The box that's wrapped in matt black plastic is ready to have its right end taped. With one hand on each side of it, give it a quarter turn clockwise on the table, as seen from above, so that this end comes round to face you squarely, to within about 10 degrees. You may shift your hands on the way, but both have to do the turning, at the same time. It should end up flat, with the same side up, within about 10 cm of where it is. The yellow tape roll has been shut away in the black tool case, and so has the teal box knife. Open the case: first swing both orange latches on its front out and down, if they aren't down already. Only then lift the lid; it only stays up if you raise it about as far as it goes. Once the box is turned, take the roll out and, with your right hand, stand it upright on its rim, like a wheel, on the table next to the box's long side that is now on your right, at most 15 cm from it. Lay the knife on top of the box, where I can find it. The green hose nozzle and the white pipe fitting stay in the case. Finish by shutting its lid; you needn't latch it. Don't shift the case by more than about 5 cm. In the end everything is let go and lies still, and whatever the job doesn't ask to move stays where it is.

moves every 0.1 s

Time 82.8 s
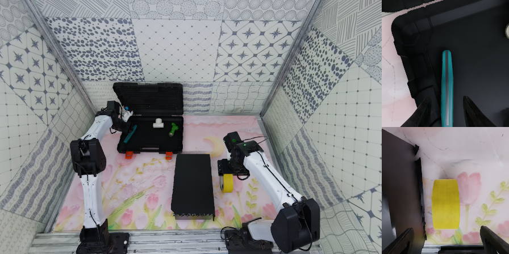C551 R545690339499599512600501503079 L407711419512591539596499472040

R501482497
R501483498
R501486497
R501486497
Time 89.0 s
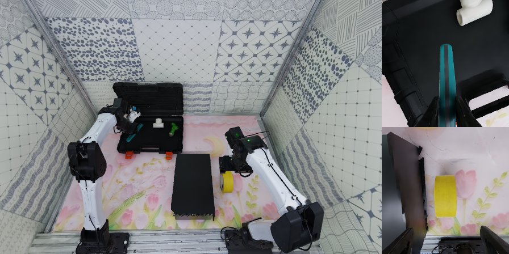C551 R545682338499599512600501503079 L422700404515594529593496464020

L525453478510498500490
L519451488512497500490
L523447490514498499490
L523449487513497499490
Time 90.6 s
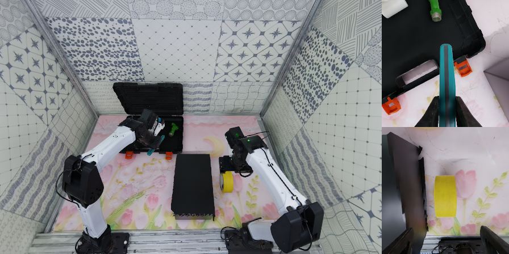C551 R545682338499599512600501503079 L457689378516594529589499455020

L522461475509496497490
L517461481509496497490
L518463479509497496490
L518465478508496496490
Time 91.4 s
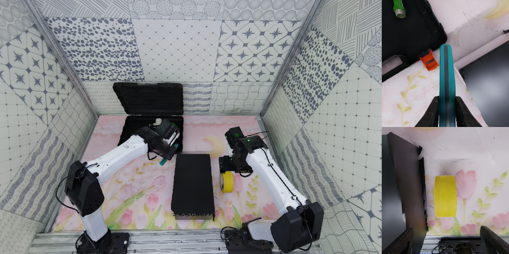C551 R545682338499599512600501503079 L476687362516594529587500451020

L521468476509495496490
L515468480508496495490
L516470481508496495490
L517471481508496495490
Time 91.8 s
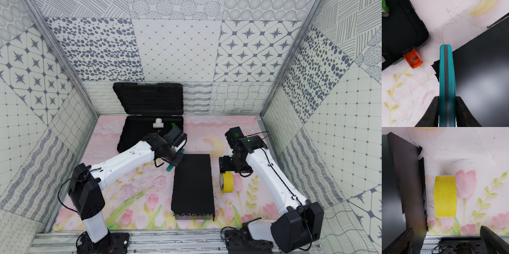C551 R545682338499599512600501503079 L484687355516594529586501450020

L521473477508496495490
L517473482508496495490
L518475482507496495490
L518477483507495495490
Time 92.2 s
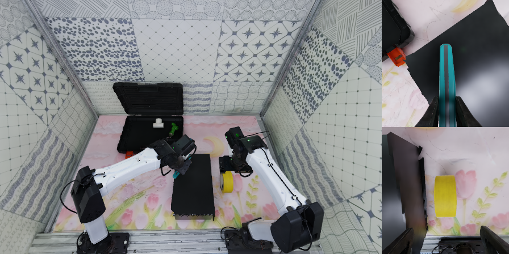C551 R545682338499599512600501503079 L492687346517594530585501447020

L523479480507495495490
L519479486506496495490
L519484488506496495490
L516487493506495495490
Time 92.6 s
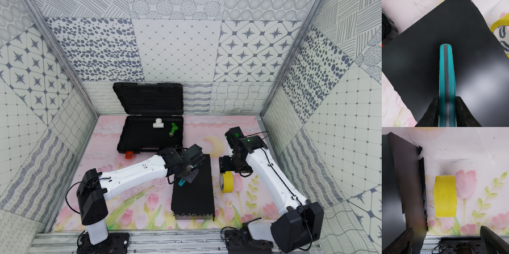C551 R545682338499599512600501503079 L499689338517594529584502446020

L516488494507494494490
L514485497507495494490
L510487502507495493490
L504490508507495493490
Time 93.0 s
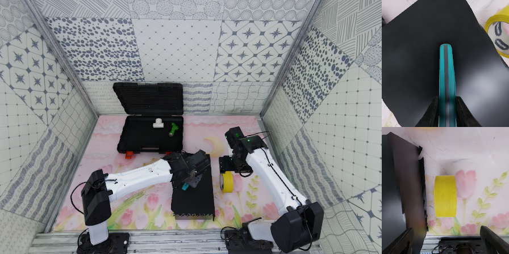C551 R545682338499599512600501503079 L503691335517594530584502446020

L501493509507495494490
L499495508506495495490
L497495505505496496490
L496496503504496497490
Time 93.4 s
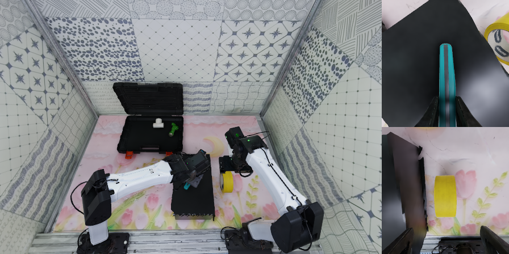C551 R545682338499599512600501503079 L505693337519592534585502447020

L494497502503496497490
L494499502502496498490
L494501502502496498490
L494501501502497498490
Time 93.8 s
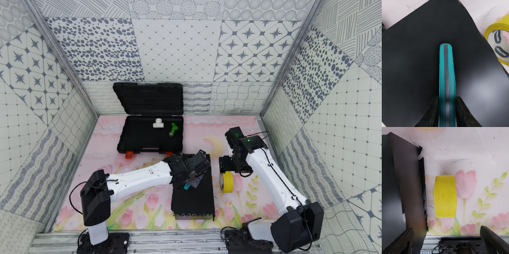C551 R545682338499599512600501503079 L505693337520592534585501447020

L494500501502497498490
L494500501502497499490
L494500501501497499490
L494500501501497500490
L494500501501497499490
L495500500501497499490
L495500500501497500490
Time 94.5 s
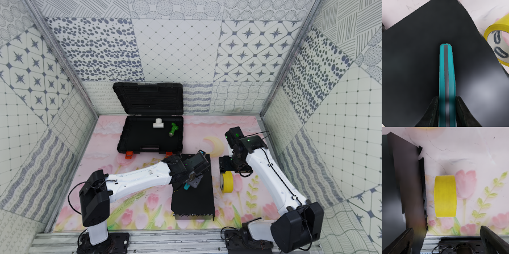C551 R545682338499599512600501503079 L505693337521591535585501447020

L495500500501497500527
L494500501501497500527
L494499502501497499519
L493498501501497500500
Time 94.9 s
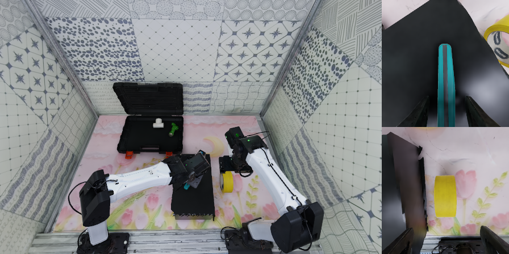C551 R545682338499599512600501503079 L505694337521591535585500448045

L494498499
L494498499
L494479500
L493460500
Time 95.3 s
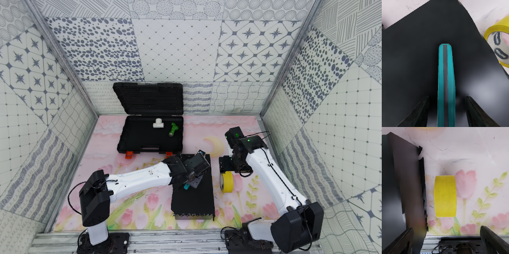C551 R545682338499599512600501503079 L505693337520592535586501448045

L486443511506501506500
L481432523512504509500
L469438536520508516500
L457450544524511522500
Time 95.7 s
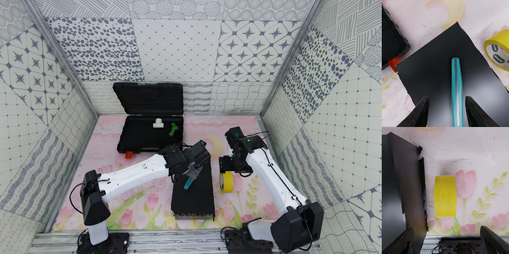C551 R545682338499599512600501503079 L501678343515589542583512445045

L452457549526513527500
L453453551528515528500
L457444553531516526500
L458439554532517525500
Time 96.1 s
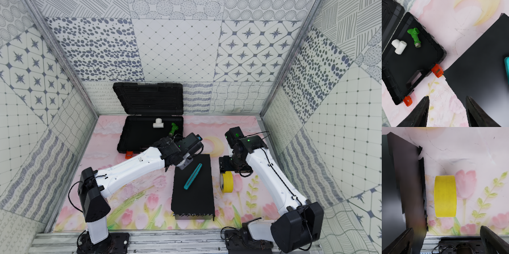C551 R545682338499599512600501503079 L488674357497582558565546440045

L459433555534517523500
L458429555534517522500
L459426557535516521500
L460425560536516520500
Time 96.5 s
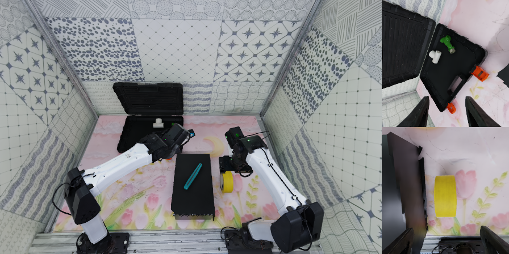C551 R545682338499599512600501503079 L474666373489565575539573443045

L461428563534515519500
L463428565533515517500
L466430566530514513500
L468433565528514510500
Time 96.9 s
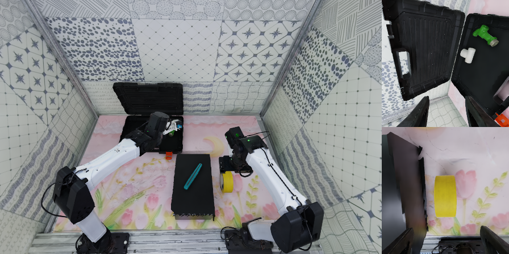C551 R545682338499599512600501503079 L459659393488547588515588455045

L471439564525512507500
L475449565522511506500
L478456566519511505500
L479453566519511505500
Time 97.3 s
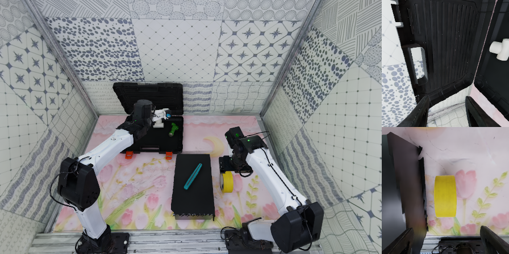C551 R545682338499599512600501503079 L446657414489537592504593463045

L485451558518510502500
L492451551517508501500
L502456541515507499500
L506461535513506499500
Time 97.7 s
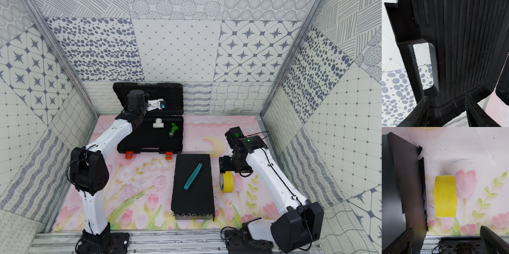C551 R545682338499599512600501503079 L441656431493531595499595469045

L507464521511505498500
L505464510510503498500
L501462502509502498500
L500460501510501498500
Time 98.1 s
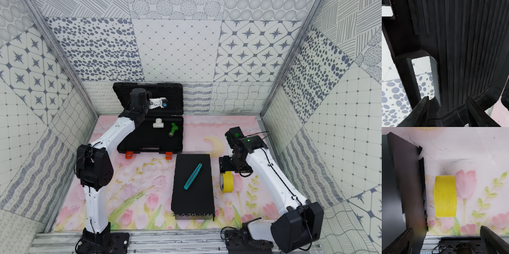C551 R545682338499599512600501503079 L443656435495530595498595470045

L500460501509501497500
L499462500509501497500
L499466500508501498500
L499476499506500498500
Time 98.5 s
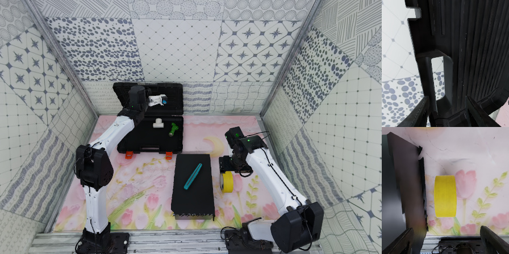C551 R545682338499599512600501503079 L443651435497526596499596474045

L498482498505500499500
L498483498504500499500
L499485498503500499500
L498487497
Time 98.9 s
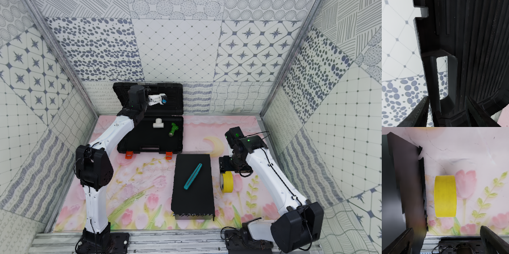C551 R545682338499599512600501503079 L443650436497524597499597475045

L499488497
L499491497
L499494498
hold
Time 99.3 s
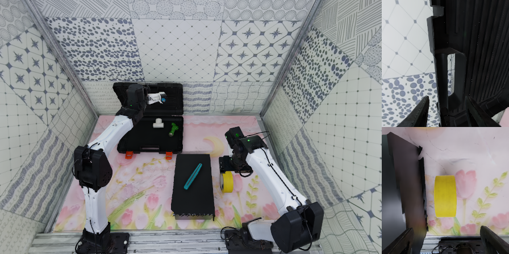C551 R545682338499599512600501503079 L443647435497523597500597477045

hold
L500503500
L500503501
L500503501
L500502500
L500503500
L500503500
L500503500
L500502500
L500499506
L499496512
